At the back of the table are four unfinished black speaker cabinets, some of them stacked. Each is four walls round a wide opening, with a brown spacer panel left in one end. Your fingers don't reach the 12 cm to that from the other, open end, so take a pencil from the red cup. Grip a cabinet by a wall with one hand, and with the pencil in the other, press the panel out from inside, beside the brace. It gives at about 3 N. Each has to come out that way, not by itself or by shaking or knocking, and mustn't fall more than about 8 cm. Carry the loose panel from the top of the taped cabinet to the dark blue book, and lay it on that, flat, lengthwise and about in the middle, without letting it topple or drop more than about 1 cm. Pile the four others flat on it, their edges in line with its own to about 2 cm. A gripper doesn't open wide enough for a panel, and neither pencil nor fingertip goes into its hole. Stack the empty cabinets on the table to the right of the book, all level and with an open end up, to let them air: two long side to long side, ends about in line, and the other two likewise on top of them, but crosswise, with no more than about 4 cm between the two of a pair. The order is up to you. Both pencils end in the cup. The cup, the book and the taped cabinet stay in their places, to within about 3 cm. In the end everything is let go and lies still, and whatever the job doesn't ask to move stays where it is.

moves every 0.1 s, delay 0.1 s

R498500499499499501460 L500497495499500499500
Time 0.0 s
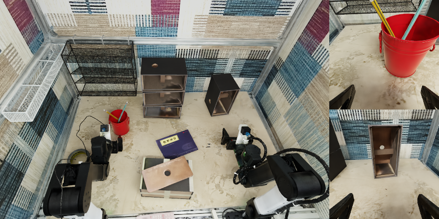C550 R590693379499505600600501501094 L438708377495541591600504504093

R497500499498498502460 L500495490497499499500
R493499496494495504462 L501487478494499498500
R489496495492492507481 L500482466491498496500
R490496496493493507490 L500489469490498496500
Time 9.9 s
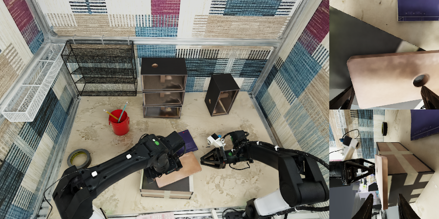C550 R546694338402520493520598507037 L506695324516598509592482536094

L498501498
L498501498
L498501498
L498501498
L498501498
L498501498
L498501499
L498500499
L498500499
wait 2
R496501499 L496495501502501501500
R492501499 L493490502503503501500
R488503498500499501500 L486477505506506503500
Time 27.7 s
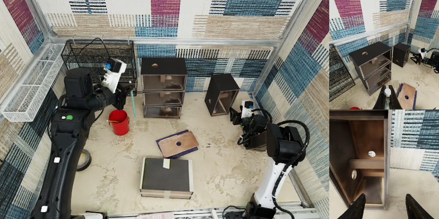C550 R604697418481507598598500519059 L478613369563522574576502435004

L499504504
L499504504
L499503503
L500503503
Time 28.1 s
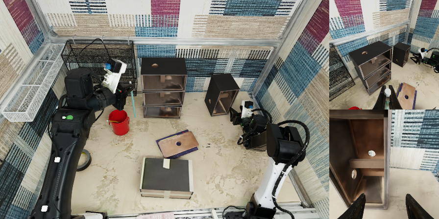C550 R604697418481508598598500519059 L478613369563522574576502435004

L500503503
R500498500 L500502502
R500498500 L499502502
R500498500
hold
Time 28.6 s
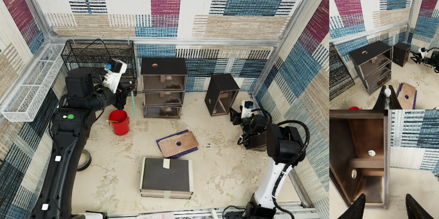C550 R604697418481507598598500519059 L478614370563523574576501435004

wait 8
R499500507
R498501514
R497504522
R494514526
R494526519494500502500
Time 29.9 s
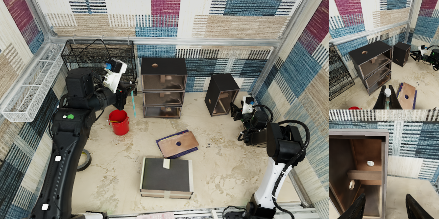C550 R603689424481500598598497519059 L478614370563523574576501435004

R495534516492501502500
R497534514492501502500
R498529516493501502500
R497528515493501502500
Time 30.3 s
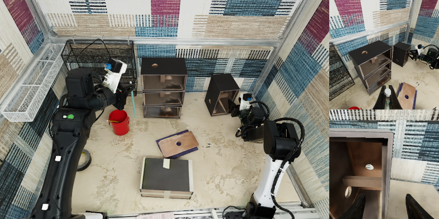C550 R602691430480501598598497520059 L478614370563523574576501435004

R497528509493501502500
R497529508493501502500
R498530508493501502500
R498529509493500501500
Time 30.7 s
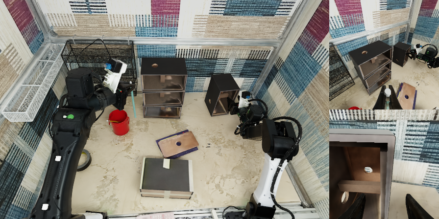C550 R602692432480502598598497520059 L478614370563523574576501435004

R497529509493500501500
R497529508493500502500
R496529506494500502500
R497530503493501502500
